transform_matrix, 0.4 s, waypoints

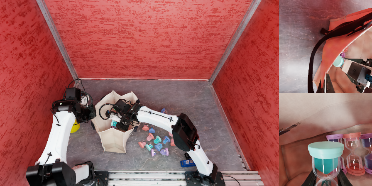R 274 161 88, 10 40 -91, 96 -28 -1, 34. L 278 294 206, 41 -24 -88, 20 -92 34, 2. Camera -120 58 888, 63 -2 -77, 0 -100 2
right matrix: 0.259 0.960 0.104 0.274 0.872 -0.279 0.403 0.161 0.416 -0.014 -0.909 0.088; gripper: 0.034
left matrix: 0.892 0.198 0.405 0.278 0.314 -0.918 -0.242 0.294 0.324 0.343 -0.882 0.206; gripper: 0.002

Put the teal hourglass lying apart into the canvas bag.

right matrix: 0.182 0.982 0.044 0.263 0.894 -0.184 0.408 0.170 0.408 -0.035 -0.912 0.049; gripper: 0.030
left matrix: 0.893 0.198 0.404 0.278 0.314 -0.918 -0.244 0.294 0.323 0.345 -0.881 0.206; gripper: 0.000
